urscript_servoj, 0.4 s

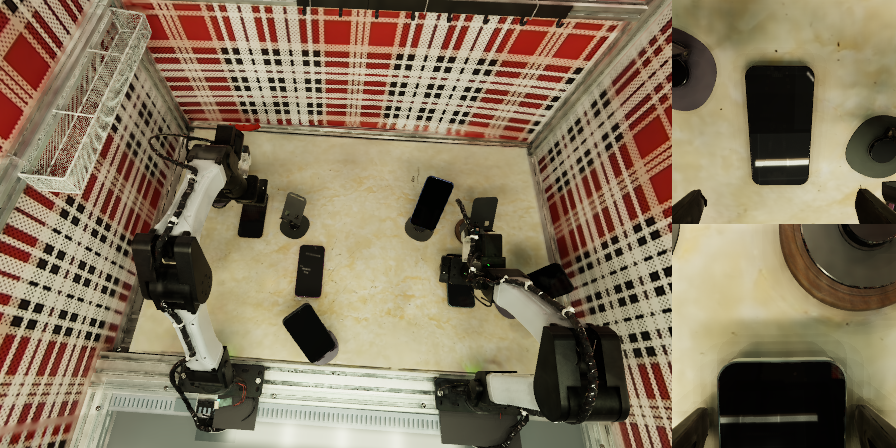R joints 3 88 38 -15 1 3, 316 -290 14, 42 0 -91, 0 -100 0, 92. L joints -1 117 102 -65 0 -1, 438 303 113, 18 -1 -98, 0 -100 1, 93. Camera 5 40 915, 42 2 -91, 6 -100 1
servoj([0.0570, 1.5322, 0.6588, -0.2663, 0.0250, 0.0522]) # right
rq_move(4) # right
servoj([-0.0095, 2.0374, 1.7812, -1.1300, -0.0026, -0.0115]) # left
rq_move(1) # left

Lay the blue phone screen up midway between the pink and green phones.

servoj([0.0901, 1.4133, 0.7163, -0.3872, 0.0723, 0.1133]) # right
rq_move(0) # right
